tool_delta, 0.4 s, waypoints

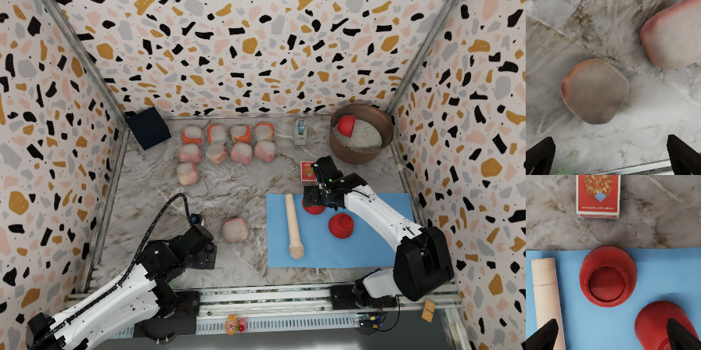R 205 873 397, 0 95 32, 100 0 0, 93. L -192 878 221, 7 93 37, 99 -2 -13, 93. Camera 978, 1 87 49, 100 -1 0

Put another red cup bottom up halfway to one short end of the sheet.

R501501499500500500501 L489483504504500497501
